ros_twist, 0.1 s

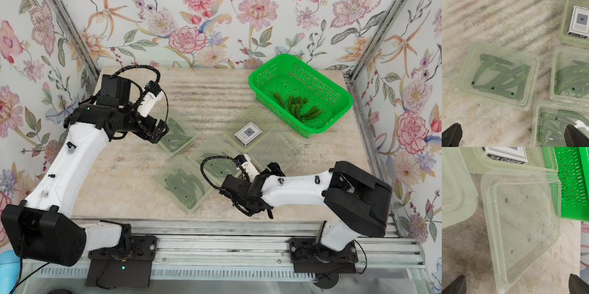R 234 -139 70, 76 -32 -56, 26 -65 72, 89. L 318 211 230, 51 -33 -80, -55 -84 -1, 90. Camera -148 13 885, 51 0 -86, 1 -100 1

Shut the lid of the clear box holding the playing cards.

right_twist: {linear: {x: -0.004, y: -0.007, z: -0.032}, angular: {x: -0.11, y: -0.01, z: 0.15}}
right_gripper: {position: 0.090}
left_twist: {linear: {x: 0.000, y: 0.000, z: 0.000}, angular: {x: 0.00, y: 0.00, z: 0.00}}
left_gripper: {position: 0.090}
